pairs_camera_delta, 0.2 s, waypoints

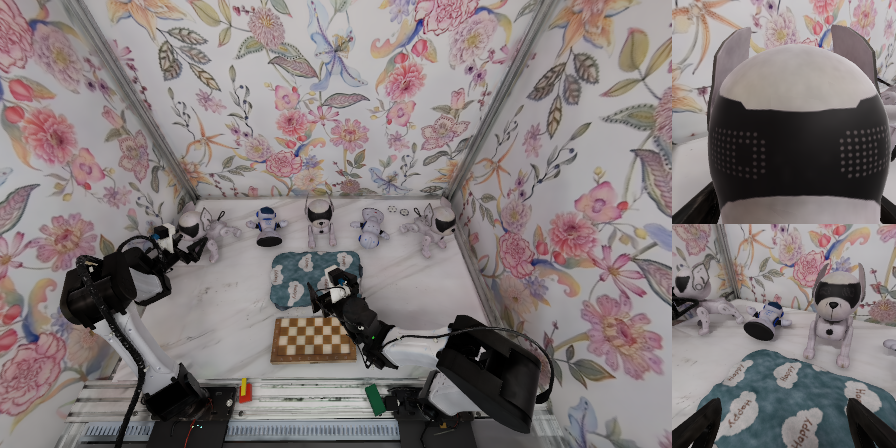R -31 159 708, -50 -55 66, 86 -36 36, 95. L -492 39 861, 47 -67 58, 88 37 -30, 91. Camera 796, 0 -64 -77

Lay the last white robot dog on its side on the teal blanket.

R: position x=+9 y=+36 z=+22 rotation rx=-5.4 ry=+4.4 rz=-5.5 grip=+1 | L: position x=+5 y=+1 z=+7 rotation rx=-1.1 ry=+0.8 rz=-0.4 grip=-1
